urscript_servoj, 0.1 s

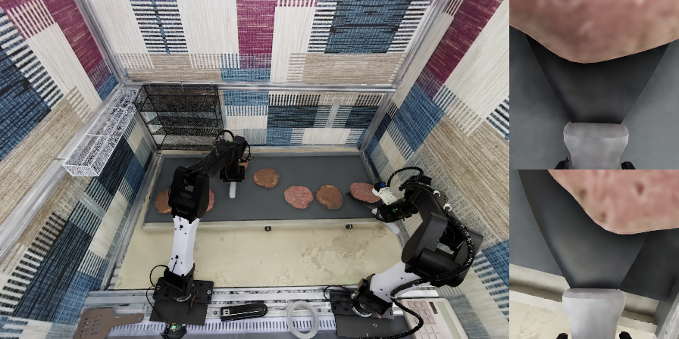R joints -28 93 66 -52 -11 -48, 301 -430 90, 24 7 -97, 36 -93 2, 31. L joints -17 124 106 -66 -4 -22, 430 183 80, 11 4 -99, 9 -100 -3, 31. Camera -133 55 865, 63 4 -77, 7 -100 1
servoj([-0.4806, 1.6155, 1.1487, -0.9036, -0.1847, -0.8438]) # right
rq_move(169) # right
servoj([-0.2996, 2.1616, 1.8537, -1.1481, -0.0730, -0.3870]) # left
rq_move(169) # left

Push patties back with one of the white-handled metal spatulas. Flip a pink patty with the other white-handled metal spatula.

servoj([-0.4930, 1.6013, 1.1329, -0.9485, -0.1824, -0.8571]) # right
rq_move(255) # right
servoj([-0.2917, 2.1519, 1.8509, -1.1255, -0.0584, -0.3721]) # left
rq_move(255) # left
